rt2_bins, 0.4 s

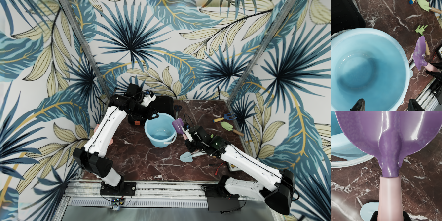R 233 -102 179, 49 30 -82, 58 -82 5, 22. L 325 105 309, 25 -61 -75, -51 -74 44, 48. Camera -97 47 886, 62 -1 -78, 1 -100 3

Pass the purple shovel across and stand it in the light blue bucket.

0 119 139 138 129 117 143 255 117 108 137 119 143 111 127
